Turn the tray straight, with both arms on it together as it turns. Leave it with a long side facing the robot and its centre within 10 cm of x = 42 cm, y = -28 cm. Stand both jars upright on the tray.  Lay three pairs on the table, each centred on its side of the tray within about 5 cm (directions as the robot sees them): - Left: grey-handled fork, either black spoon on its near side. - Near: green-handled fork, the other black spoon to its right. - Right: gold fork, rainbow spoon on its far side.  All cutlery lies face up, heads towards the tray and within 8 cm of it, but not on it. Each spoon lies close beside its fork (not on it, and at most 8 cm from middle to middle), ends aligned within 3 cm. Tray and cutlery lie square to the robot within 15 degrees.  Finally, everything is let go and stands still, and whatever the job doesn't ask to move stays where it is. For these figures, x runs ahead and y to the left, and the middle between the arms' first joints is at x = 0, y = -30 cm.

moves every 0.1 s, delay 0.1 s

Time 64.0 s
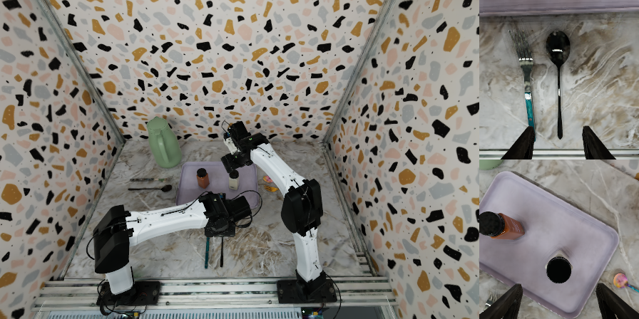C550 R497679393476589539586501551075 L488696327499598522600501501050

done
